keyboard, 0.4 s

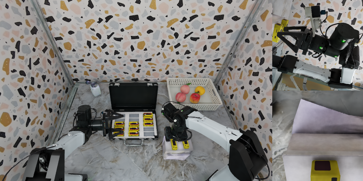R 198 775 348, -1 100 0, 100 1 3, 59. L -75 674 385, 99 7 9, 3 -93 35, 94. Camera 873, 0 74 67, 100 0 0

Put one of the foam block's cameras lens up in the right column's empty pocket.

R> d1 r18 s14
